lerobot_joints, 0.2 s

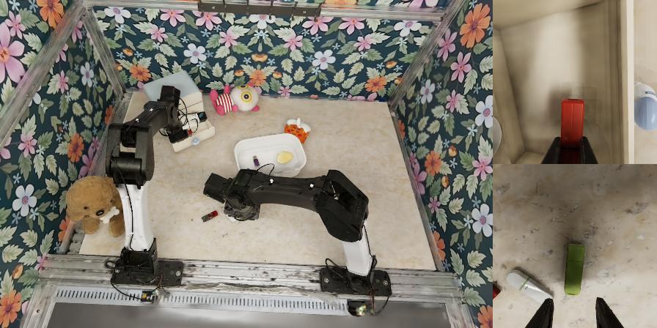R joints 67 114 85 -57 15 74, 193 33 52, 24 -5 -97, -13 -99 2, 35. L joints -2 122 91 -36 3 63, 499 282 44, 38 -5 -92, -85 -41 -33, 16. Camera -197 30 944, 54 0 -84, 4 -100 2
{"right_j1.pos": 66.9, "right_j2.pos": 114.2, "right_j3.pos": 85.4, "right_j4.pos": -56.7, "right_j5.pos": 14.7, "right_j6.pos": 74.3, "right_grip.pos": 38, "left_j1.pos": -1.7, "left_j2.pos": 122.3, "left_j3.pos": 91.4, "left_j4.pos": -35.5, "left_j5.pos": 3.2, "left_j6.pos": 62.5, "left_grip.pos": 18}

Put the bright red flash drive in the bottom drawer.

{"right_j1.pos": 65.9, "right_j2.pos": 116.1, "right_j3.pos": 85.3, "right_j4.pos": -55.2, "right_j5.pos": 14.8, "right_j6.pos": 76.8, "right_grip.pos": 38, "left_j1.pos": -1.8, "left_j2.pos": 122.3, "left_j3.pos": 91.9, "left_j4.pos": -36.0, "left_j5.pos": 3.1, "left_j6.pos": 62.4, "left_grip.pos": 33}
